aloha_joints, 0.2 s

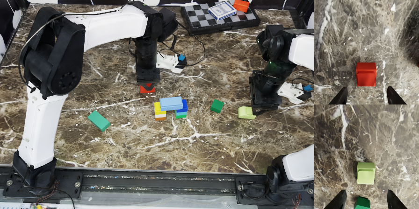R joints 7 84 54 -60 0 101, 234 -278 68, 0 0 -100, -100 9 1, 56. L joints -40 124 100 -66 -1 43, 323 42 52, 0 1 -100, -99 -13 0, 55. Camera -152 -1 689, 52 2 -86, 3 -100 0
[-0.692, 2.165, 1.749, -1.152, -0.017, 0.755, 0.60, 0.119, 1.472, 0.937, -1.039, -0.003, 1.766, 0.60]

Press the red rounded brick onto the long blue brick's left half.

[-0.693, 2.196, 1.683, -1.043, -0.018, 0.754, 0.61, 0.119, 1.472, 0.937, -1.039, -0.003, 1.766, 0.61]
